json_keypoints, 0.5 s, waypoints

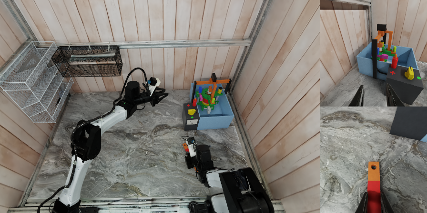R 279 -235 17, 72 24 -65, 32 -95 0, 20. L 536 -115 221, 37 -92 -12, -93 -38 -1, 32. Camera -115 -96 903, 63 1 -78, -2 -100 -3
{"right": {"points": [192.7, -264.2, 95.4, 272.8, -216.5, 17.2, 285.4, -254.1, 17.3]}, "left": {"points": [491.2, -4.1, 235.4, 512.1, -124.3, 221.3, 560.3, -104.7, 221.6]}}

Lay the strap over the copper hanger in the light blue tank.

{"right": {"points": [200.5, -263.1, 116.7, 287.3, -224.2, 42.9, 293.7, -243.1, 43.1]}, "left": {"points": [491.0, -4.2, 235.4, 511.7, -124.4, 221.4, 560.2, -104.7, 221.6]}}
